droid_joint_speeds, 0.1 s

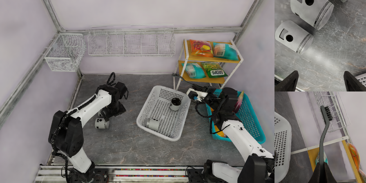R joints -6 67 40 18 -33 -70, 385 -257 276, 89 44 -13, 29 -33 90, 8. L joints -26 96 78 -69 -8 -61, 290 191 123, 9 11 -99, 56 -83 -4, 78. Camera -120 39 852, 63 2 -78, 1 -100 -2

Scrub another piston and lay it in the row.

[0.00, 0.00, 0.00, 0.00, 0.00, 0.00, 1.00, -0.15, 0.13, 0.27, -0.12, 0.18, 0.50, 0.17]
